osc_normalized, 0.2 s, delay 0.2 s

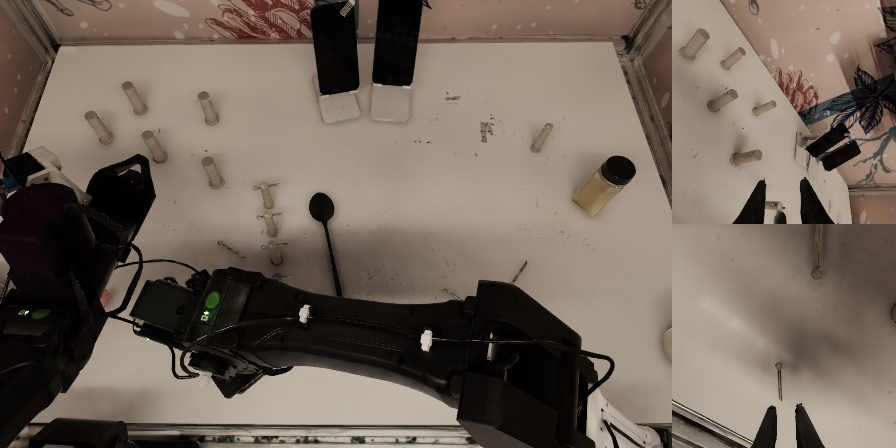R 136 142 42, 7 6 -100, 63 -77 0, 15. L 340 288 183, 94 -5 -33, 25 -54 80, 24. Camera 9 30 700, 44 1 -90, 1 -100 -1

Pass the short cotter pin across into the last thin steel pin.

[0.000, 0.000, 0.000, 0.000, 0.000, 0.000, 0.68, -0.002, 0.001, -0.006, -0.003, 0.003, -0.001, 0.46]
